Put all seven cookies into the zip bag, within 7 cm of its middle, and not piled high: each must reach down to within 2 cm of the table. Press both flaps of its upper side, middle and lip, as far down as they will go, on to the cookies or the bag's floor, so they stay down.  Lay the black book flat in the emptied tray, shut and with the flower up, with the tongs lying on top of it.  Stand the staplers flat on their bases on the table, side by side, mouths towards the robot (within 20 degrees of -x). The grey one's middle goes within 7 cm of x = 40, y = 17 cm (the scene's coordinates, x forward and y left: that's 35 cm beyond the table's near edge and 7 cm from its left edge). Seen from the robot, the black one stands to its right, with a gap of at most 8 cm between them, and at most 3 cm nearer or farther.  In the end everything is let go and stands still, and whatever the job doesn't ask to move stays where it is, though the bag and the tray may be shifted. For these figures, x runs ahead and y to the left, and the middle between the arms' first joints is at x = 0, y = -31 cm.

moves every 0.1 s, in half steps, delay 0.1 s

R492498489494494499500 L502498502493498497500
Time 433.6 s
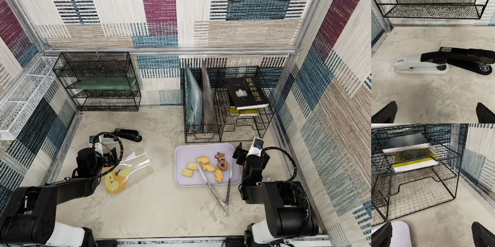C551 R569696376527523594595508471092 L401702379491545589600503508093

R482498479487490498500 L507498503485496497500
R474496468483486497500 L507492507479492494500
R471504463479484496500 L508480513480490493500
R466522460470482493495 L508478511479490494500
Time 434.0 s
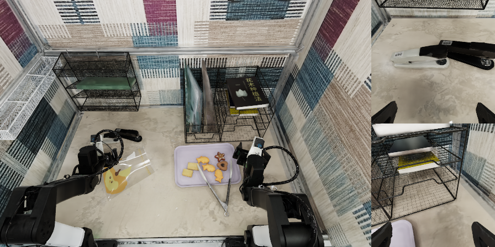C551 R567691373523524594596508474092 L402703380491554584600502510093

R466532458466480492495 L507484505476488492500
R464532458464480492495 L506488501474488493500
R466528460466480492500 L508490499474488493500
R464522462468480494500 L510494500466486492500
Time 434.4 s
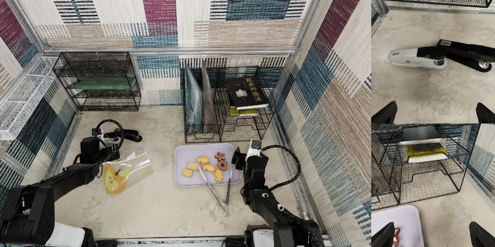C551 R562693367516535592598503482086 L403701382490563577599500513093

R467512463470480493500 L514498501455482490500
R465504466472480493500 L516500501449480487500
R465502464474480493500 L517504493443480488500
R457502453468474492492 L515512481439480487500
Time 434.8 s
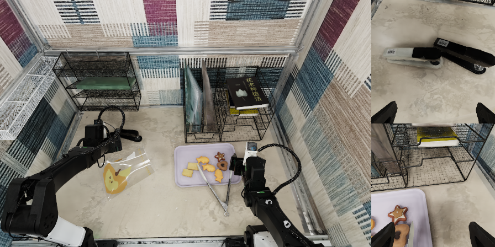C551 R557693362508545589600499491086 L406697386490576564598496520093

R450502440460470491492 L514514477437480487500
R444498429455466490492 L515514473437480487500
R443502421453464488500 L521510472437480487500
R443512415449464489494 L525508469436482485500
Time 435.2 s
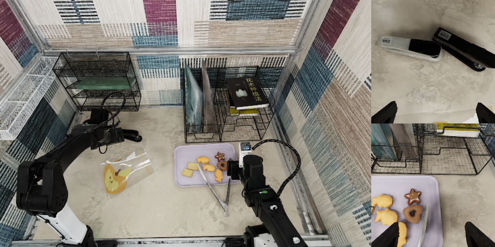C551 R549690354497558582600496507075 L408697389490590542595497530093

R447516410447464488500 L526506467434482486500
R449512410449464487494 L517532462449486489500
R451508410451466487500 L511560459462490495500
R452508409451466487494 L506556454473494497500
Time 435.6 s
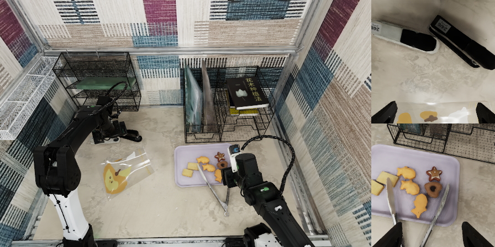C551 R538690342485576563595495529067 L411700389493598521593498537093

R454506409451468487500 L504538469482496499500
R459502414453470488494 L505520481490498500500
R465500421457474490500 L503512483492498500500
R475500431464480492500 L505510485492498500500
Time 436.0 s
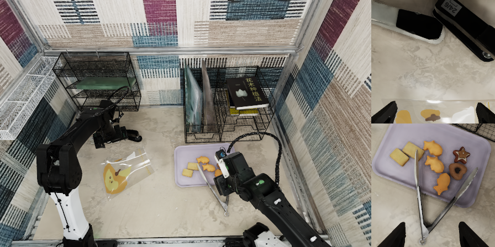C551 R531689333480587545589497545060 L411703388494598517593499538093

R487512452475488495500 L504508487492498500500
R498522470483496497500 L504506487494500499500
R503524483489500498500 L504506489
R501528486491500498500 L503504493
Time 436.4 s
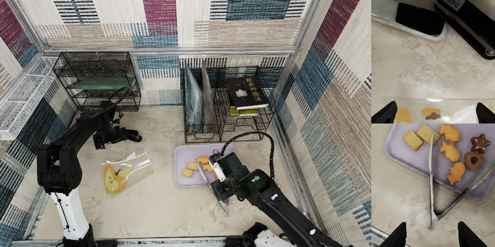C551 R529691329480591537587500549060 L411703387494599516592500538093

R502528489493500497500 L501504496
R499526494 L499504496
R497524496
R497524496
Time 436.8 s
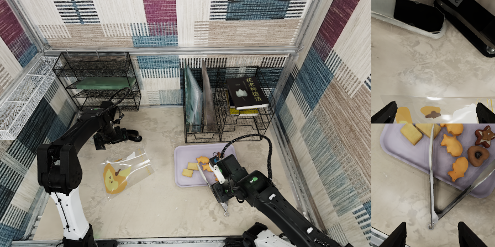C551 R529695328481592535587500549060 L411703386494599515593500538093

R497518496
R499512496
R499506496
R499506494
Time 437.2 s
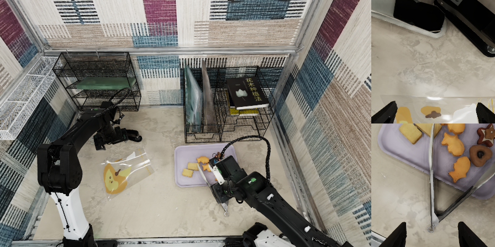C551 R529696328480591535587500549060 L411704386494599514593500538093

R500508492
R500508492
R501506494
R501504496
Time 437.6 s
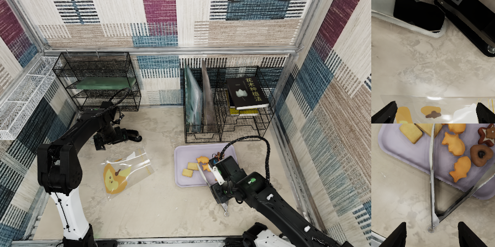C551 R529697328480592535587500549060 L411704386494599514593500538093

R501502496
R501502496
R501502496
R504502497
R504502497
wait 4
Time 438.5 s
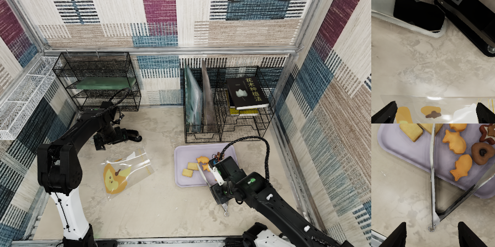C551 R529697327481592534587500549060 L411704386494599514593500538093

hold
R496528509493502497487 L498524502500498500500
R489556516484502493487 L498550502498496500500
R484578525477504488493 L498570502498494500500
R483560528484504493500 L499558506498494500500
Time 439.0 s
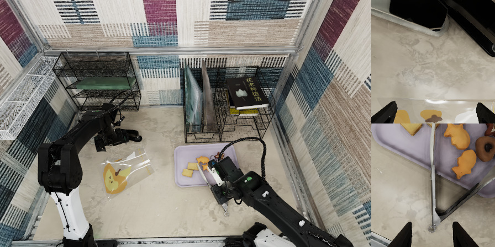C551 R528706328487597523587500549048 L411711384494599512592501538093

R482556532494504499494 L498558511500492500500
R480554536503504504494 L499558514504492497500
R482552534 L500552510504494497500
R485548529505504503495 L504548499
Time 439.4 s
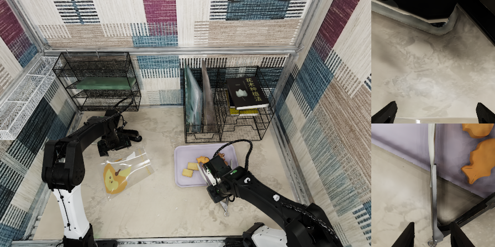C551 R527717330490598518587500549041 L411720384494599510592501540093

R484536532507504505495 L509536496502496498500
R485530529509504506490 L515520491502500498500
R486530525507502505492 L518508488500506498500
R490516520507502505500 L524502485500514498500
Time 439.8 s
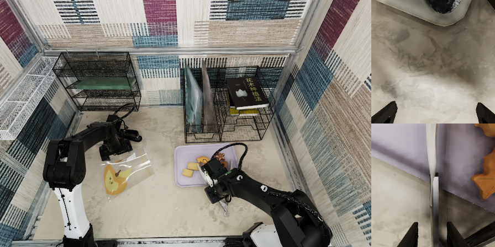C551 R526722332490598519587500549030 L412724382495599510591501541093

R491506518505502503500 L530496486498524498500
R495500515505502503500 L532490488498530498500
R496500511 L531484490498534498500
R498500509502502502470 L530484484497534496500
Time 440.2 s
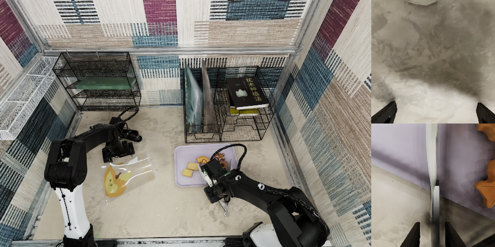C551 R525722333488597521588500548021 L416726380497600508596501528093

R498500509502502502470 L529484482495534497500
R499500506500502502489 L530484478495536497500
R497500505500502502493 L532480476496536499500
R497500505500502500493 L532480474496536499500
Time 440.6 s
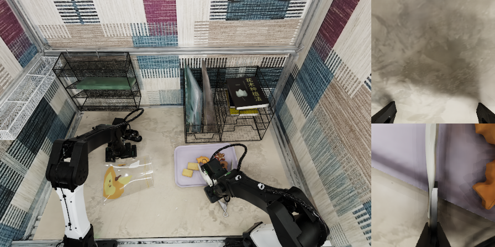C551 R525722333488597521588500548007 L420726379499600506599500513093

R499500504502502500493 L531480470494536499500
R497500505 L530480466494536499500
R497500505 L530480464492538500500
R499500504 L523480471494528499500
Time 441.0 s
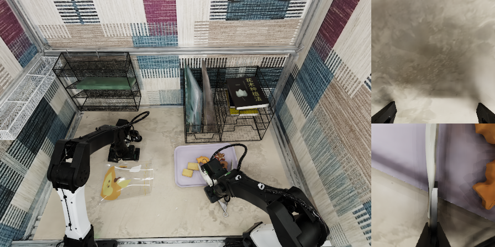C551 R525722333488597521588500548007 L423726376499600504600501499093

R499500504 L514480479496518499500
R499476504500518502493 L506480487500510500500
R499454504498532502493 L502480491
R499432504496546503493 L503462506
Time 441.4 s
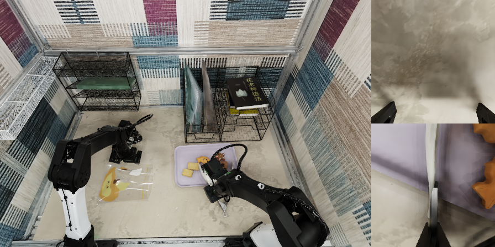C551 R525721334488597520591502542007 L425726374500600502600500492093

R502418502498552500493 L506444519
R513426493498550498494 L506416531506496499495
R526440485497546496493 L505398540512490498495
R531454482495542495493 L503402528512486498500
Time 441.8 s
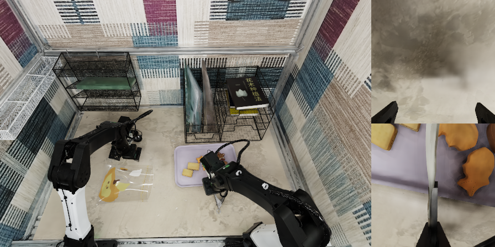C551 R524712336491597522598505519007 L426718378500600504600500492088

R545464481495544495494 L490408522511474502500
R554468484497548496493 L481408528515464503500
R568474483500552498494 L470422536518456507500
R578480481499554496494 L464438535518450511500
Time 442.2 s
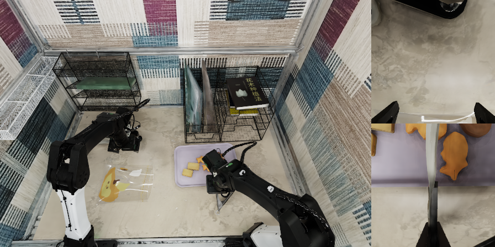C551 R529709334495598520600506496007 L426708382500600509600500503088

R585492474497554496494 L454452535516446511495
R586502468493552495494 L448458538519442513495
R585504466493552493494 L445462543519442513500
R581502466493550495494 L445468545517442515500
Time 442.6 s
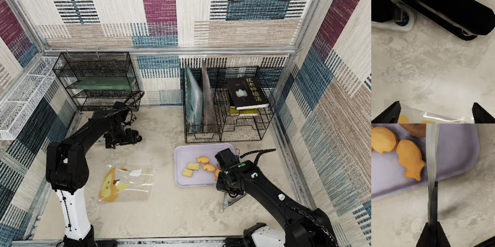C551 R540708333500598520594507466007 L421703387492599514596503527084

R581502466493550495494 L445474545517442515500
R581502466493550495494 L443484543515442515500
R577502465491548496494 L442490537511442514500
R575504464491548498494 L440490538511440514500
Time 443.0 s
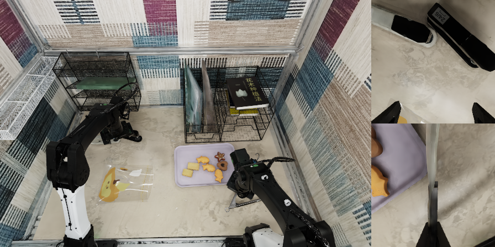C551 R552709331505598518580507441007 L415700393484597519586505550084

R551522470493532497494 L442486537513440516495
R526540477495514497494 L442486535513442516495
R505532483 L441486533513442516500
R503516493 L439488534511442516500
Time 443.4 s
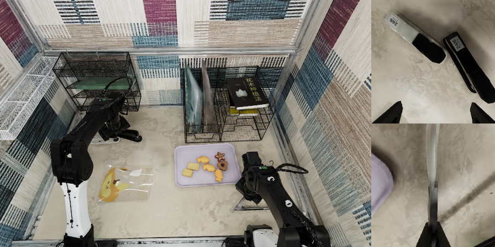C551 R558714327507599512570504429007 L409697399475595520570504571079

L438488530511440516500
R503498495 L438488528512440518500
R502498489 L444492517507448517500
R502498487 L451494509505456515500
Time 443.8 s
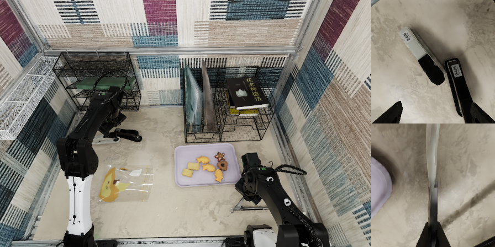C551 R558714329507599515570506429007 L403695407466592520550500587079

R502498487 L454496503501462514500
R502498491 L455496500501466514500
R504498491 L463512497498474513500
R505500493 L469526487494482511500
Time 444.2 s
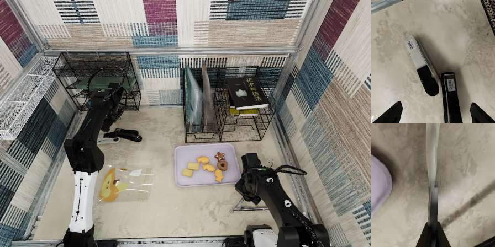C551 R558714328507599515571506429007 L400694410461590519537497593079

R503500495 L475534486494488509500
L478524492498490509500
L480506504503492507500
L480486512511494506500
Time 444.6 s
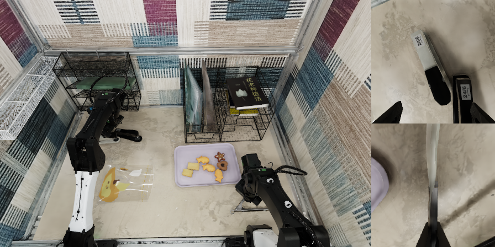C551 R559714328508599514571504429007 L399702406459591510535505594079

L480486512511494506500
L479494508509494506500
L481490508509494506500
L481480508511494506500
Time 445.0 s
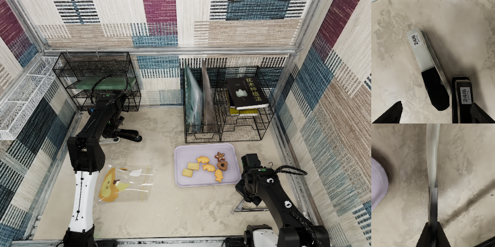C551 R559714328508599514571504430007 L399706407459591510534505594079

L481468510511494506500
L481464508511494506500
L481462506511494506500
L481462506511496506500
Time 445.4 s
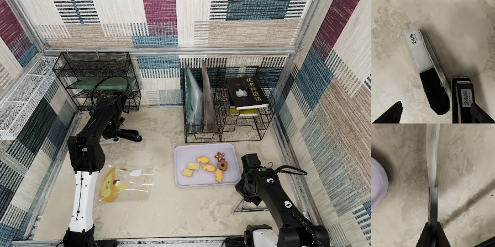C551 R559714328508599514571504430007 L399707408459591511534505594079

L481462506511496506500
L482466503509496506500
L486478503505496505500
L494494499
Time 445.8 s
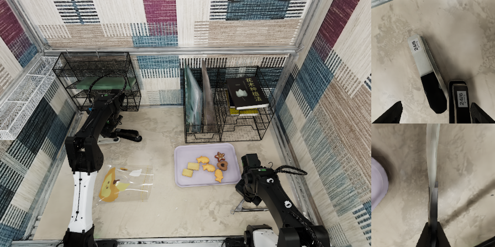C551 R559714328508599514571504430007 L397702408457589514532501595079

hold
L502506498
L502506498
L502506500
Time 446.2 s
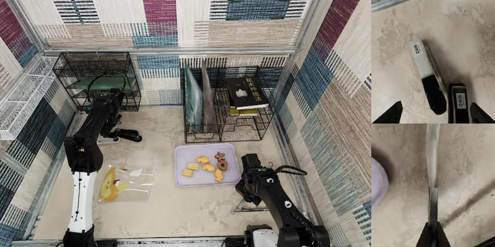C551 R559714328508599514571504430007 L397701408456589514532501595079

L502508500
L502510500
L502514498
L502514500
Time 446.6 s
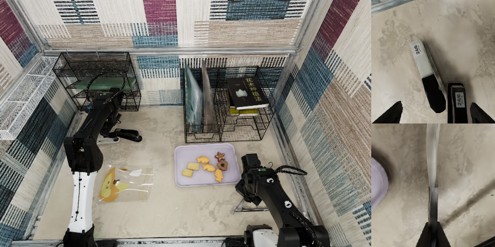C551 R559714328508599514571504430007 L397700408456589515532500595079

L502514500
L502514500
L502512500
L502508500
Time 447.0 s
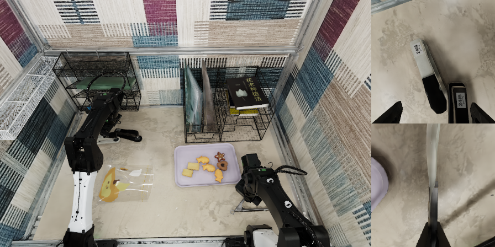C551 R559714328508599514571504430007 L397701408456589514532501595079

L502506500
L502504500
hold
hold
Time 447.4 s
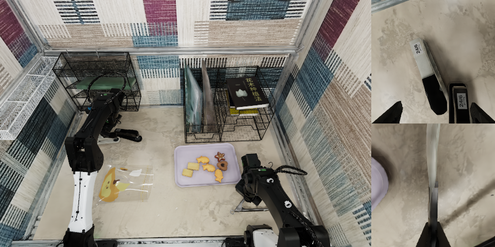C551 R559714328508599514571504430007 L397701408456589514532501595079

R500510500 L494512499505488495495
R500520500 L487520498508474490495
R500532498 L481528497513464483500
R499538496 L476526500517458481500
R500538498 L475530499518454478500
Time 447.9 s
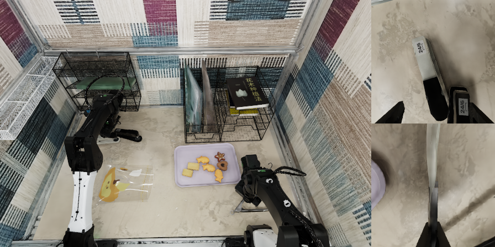C551 R559718327508599513571503430007 L394706407458590510519498598075

R500536502 L482522501520454478500
R500530502 L484530503519462480495
R500526502 L485536505517470483495
R500520502 L483542507514480487493
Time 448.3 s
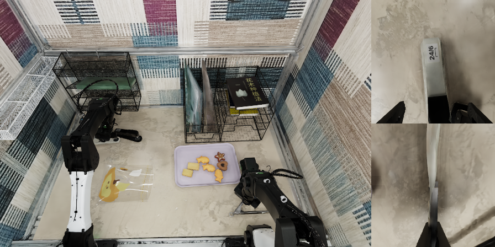C551 R559722327508599513571504430007 L390715406462592505500494600070

R500520500 L484536511515488491500
R500522498 L491524518517494495495
R501522496 L497518517515498495500
R501518496 L502496520515498495500
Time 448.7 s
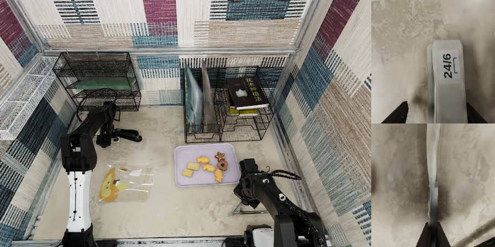C551 R559724328508599514571504430007 L388725404463593504495494600064

R501512496 L502478520515498495500
R501510496 L501476516513498495500
R501510496 L501476516513498495500
R501510496498502500524 L501476516513498495460
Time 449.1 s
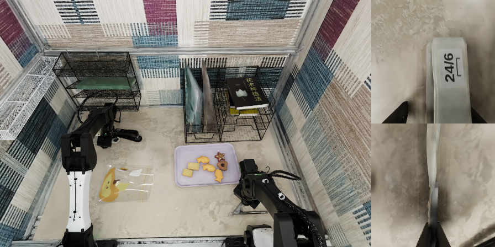C551 R559724328508599514571504430007 L388725404463593504495493600064

R501510496498502500524 L501476518513498495460
R501508494498500500518 L502478512509498496460
L501478508507498497461
L501478506507498497461
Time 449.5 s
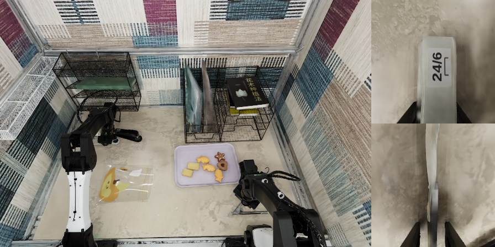C551 R559725328508599514571504430030 L388725406464593507494491599040

L501480506506500497461
R499454496498500500509 L501442506
R499408496498500500509 L501404504
R491380508502494500513 L499368504
